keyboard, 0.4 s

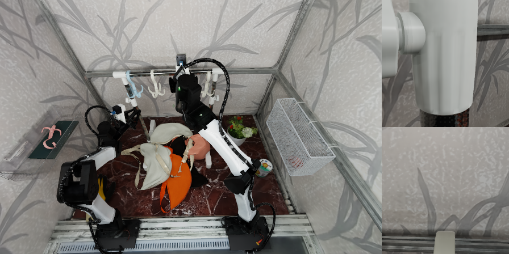R -33 323 567, -3 -16 99, 100 -3 3, 12. L -294 571 597, 54 -20 82, 83 -1 -55, 23. Camera 897, -1 76 65, 100 1 0

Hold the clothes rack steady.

R> d9 f2 s36 x12 L> a1 f1 s3 z22
